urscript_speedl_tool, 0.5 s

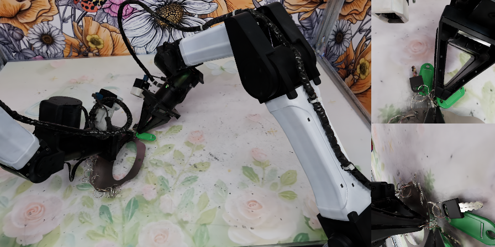R -121 486 472, -66 64 -38, 50 76 41, 1. L -154 486 450, 58 49 65, 79 -17 -58, 2. Camera 512, -1 71 71, 100 2 0

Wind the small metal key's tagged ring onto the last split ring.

speedl(in_tool([0.001, 0.001, -0.002, 0.00, 0.00, 0.00]), a=5) # right
rq_move(255) # right
speedl(in_tool([0.007, 0.002, -0.003, 0.00, 0.02, 0.06]), a=5) # left
rq_move(255) # left
